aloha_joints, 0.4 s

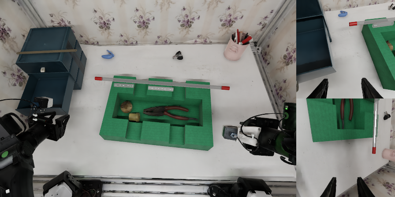R joints -4 46 57 -71 -12 -86, 183 -277 204, 51 20 -84, 86 -12 49, 32. L joints 35 45 34 -36 37 34, 243 350 162, 80 -18 -57, -23 -97 -2, 50. Camera 5 -5 748, 47 5 -88, 2 -100 -4
[0.603, 0.790, 0.590, -0.621, 0.653, 0.595, 0.57, -0.076, 0.809, 0.999, -1.245, -0.217, -1.505, 0.36]

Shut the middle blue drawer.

[0.968, 0.788, 0.446, -0.457, 0.883, 0.687, 0.57, -0.076, 0.809, 0.999, -1.245, -0.217, -1.505, 0.36]
